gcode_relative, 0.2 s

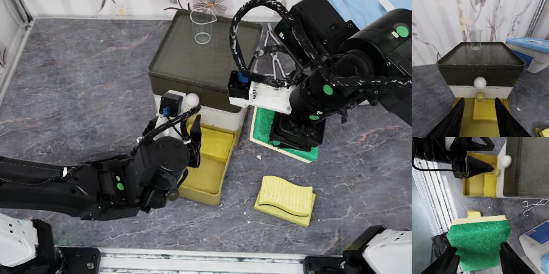R 180 -126 273, 18 30 -94, 97 -23 11, 57. L 252 38 188, 95 -22 -21, -22 -97 -2, 51. Camera -146 -26 773, 52 3 -85, 4 -100 -1

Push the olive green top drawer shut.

T1 G91 G1 X0.0 Y0.0 Z0.0 A0.0 B0.0 C0.0 S53.2
T2 G91 G1 X0.0 Y0.0 Z0.0 A-0.1 B-0.1 C0.1 S51.7
